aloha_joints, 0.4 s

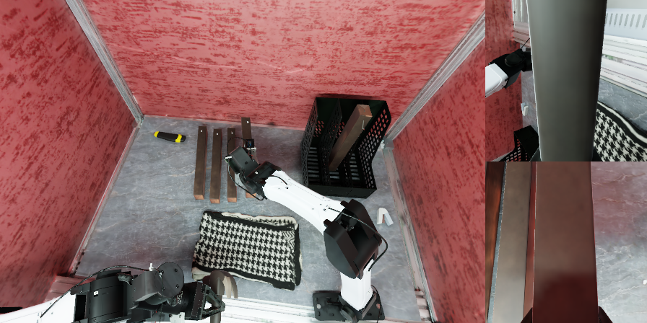R joints 43 116 93 -37 22 35, 408 -15 126, 60 2 -80, 4 -100 1, 35. L joints -75 38 42 -45 20 99, 3 71 215, -15 -76 -63, -1 64 -77, 28. Camera 6 5 853, 52 0 -85, -1 -100 -1
[-1.308, 0.669, 0.734, -0.794, 0.348, 1.726, 0.29, 0.748, 2.022, 1.615, -0.642, 0.387, 0.602, 0.36]

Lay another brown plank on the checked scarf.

[-1.308, 0.669, 0.734, -0.794, 0.348, 1.726, 0.00, 0.767, 1.581, 1.309, -0.576, 0.233, 0.304, 0.00]
